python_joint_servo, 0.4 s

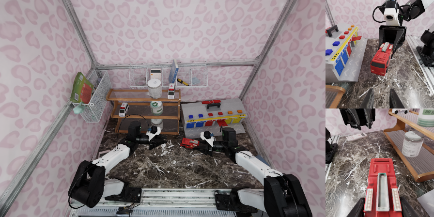R joints 11 71 33 -1 -61 -34, 250 -105 163, 19 93 -31, 98 -21 -5, 41. L joints -16 72 35 11 64 24, 248 77 205, 12 -97 -19, -99 -13 1, 18. Camera -133 25 898, 66 9 -74, 8 -100 -5
right.servo_j([0.191, 1.247, 0.571, -0.019, -1.069, -0.590])
right.gripper.move(0.041)
left.servo_j([-0.280, 1.250, 0.603, 0.194, 1.125, 0.414])
left.gripper.move(0.018)

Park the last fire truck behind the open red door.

right.servo_j([0.084, 1.148, 0.335, 0.406, -0.825, -0.319])
right.gripper.move(0.000)
left.servo_j([-0.380, 1.167, 0.643, 0.078, 0.660, 0.224])
left.gripper.move(0.000)
